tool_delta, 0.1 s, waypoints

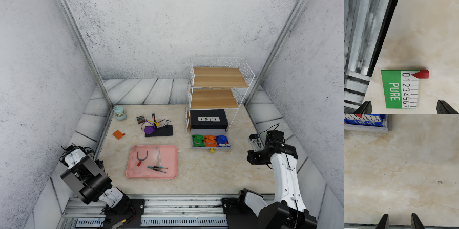R 417 734 327, -2 96 29, 100 1 3, 26. L -438 845 289, 1 100 1, 91 -1 40, 72. Camera 890, 0 75 66, 100 0 0

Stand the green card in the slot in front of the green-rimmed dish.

R508504496498505504501 L494499504501497499499
